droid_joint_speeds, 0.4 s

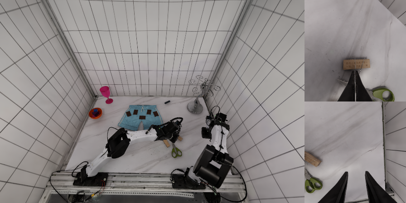R joints -32 80 60 -52 -4 -24, 261 -454 112, 29 -10 -95, -13 -99 6, 38. L joints -64 141 114 -23 -3 -21, 287 -251 39, 32 -55 -77, -70 -69 21, 0. Camera -124 -89 880, 67 2 -74, 2 -100 -1

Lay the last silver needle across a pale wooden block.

[0.00, 0.00, 0.00, 0.00, 0.00, 0.00, 0.58, 0.00, 0.01, 0.00, 0.00, 0.00, -0.01, 1.00]
